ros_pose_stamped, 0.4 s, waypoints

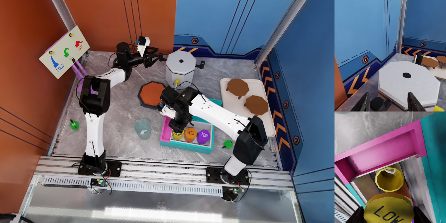R 195 -62 140, 2 2 -100, 88 -48 1, 58. L 563 69 220, 44 -90 0, -90 -44 5, 49. Camera -141 -9 913, 46 1 -89, 6 -100 2
right_pose: {position: {x: 0.1947, y: -0.0616, z: 0.1397}, orientation: {x: -0.859, y: -0.512, z: -0.015, w: 0.002}}
right_gripper: {position: 0.0585}
left_pose: {position: {x: 0.5626, y: 0.0686, z: 0.2200}, orientation: {x: 0.609, y: -0.361, z: 0.589, w: 0.389}}
left_gripper: {position: 0.0489}

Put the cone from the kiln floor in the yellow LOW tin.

right_gripper: {position: 0.0550}
left_pose: {position: {x: 0.5747, y: 0.0711, z: 0.2200}, orientation: {x: 0.576, y: -0.369, z: 0.610, w: 0.401}}
left_gripper: {position: 0.0503}
